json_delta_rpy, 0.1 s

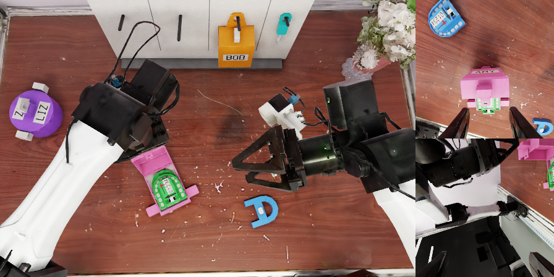R 242 -68 313, -13 95 -30, -14 -31 -94, 90. L 326 127 182, 11 6 -99, 37 -93 -1, 46. Camera 159 2 859, 24 -1 -97, -2 -100 1

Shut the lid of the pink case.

{"right": {"grip": 0.94}}
